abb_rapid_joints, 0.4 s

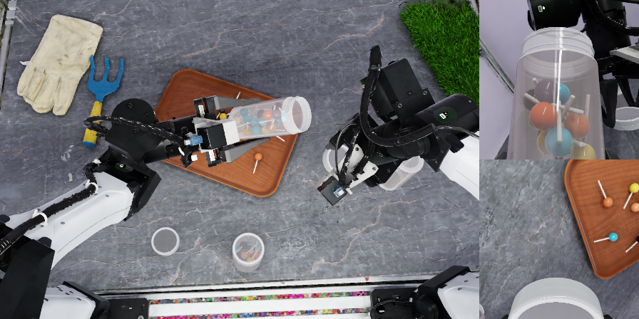R joints 26 79 65 -59 -12 -108, 248 -146 155, 18 32 -93, 68 65 35, 56. L joints -29 86 37 52 51 28, 277 3 251, 18 -98 4, -85 -18 -49, 55. Camera -17 46 864, 35 -2 -94, -4 -100 1
T_ROB_R: MoveAbsJ [26.2,78.6,65.3,-59.1,-11.6,-107.8], vmax, fine, tool0;
T_ROB_R: g_MoveTo 56.0;
T_ROB_L: MoveAbsJ [-28.6,86.0,36.8,52.4,50.5,27.6], vmax, fine, tool0;
T_ROB_L: g_MoveTo 54.5;

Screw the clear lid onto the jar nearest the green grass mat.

T_ROB_R: MoveAbsJ [21.5,70.1,75.3,-65.0,-27.9,-112.1], vmax, fine, tool0;
T_ROB_R: g_MoveTo 15.0;
T_ROB_L: g_MoveTo 13.0;
